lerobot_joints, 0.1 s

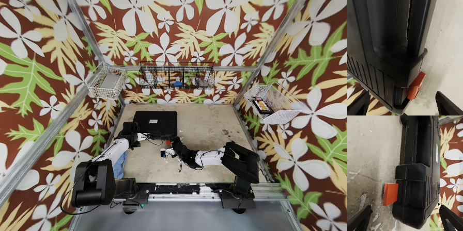R joints 61 109 48 30 23 -63, 282 81 71, 70 51 -49, 53 8 84, 93. L joints 4 80 40 -17 -2 87, 332 331 79, 54 7 -84, -83 -9 -55, 93. Camera -45 63 797, 63 0 -78, 0 -100 0
{"right_j1.pos": 60.6, "right_j2.pos": 109.5, "right_j3.pos": 48.2, "right_j4.pos": 29.7, "right_j5.pos": 22.9, "right_j6.pos": -63.0, "right_grip.pos": 100, "left_j1.pos": 4.0, "left_j2.pos": 79.6, "left_j3.pos": 40.2, "left_j4.pos": -17.1, "left_j5.pos": -2.1, "left_j6.pos": 87.3, "left_grip.pos": 100}

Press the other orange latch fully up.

{"right_j1.pos": 59.6, "right_j2.pos": 111.6, "right_j3.pos": 48.8, "right_j4.pos": 32.3, "right_j5.pos": 22.1, "right_j6.pos": -63.8, "right_grip.pos": 100, "left_j1.pos": 4.0, "left_j2.pos": 79.6, "left_j3.pos": 40.2, "left_j4.pos": -17.1, "left_j5.pos": -2.1, "left_j6.pos": 87.3, "left_grip.pos": 100}
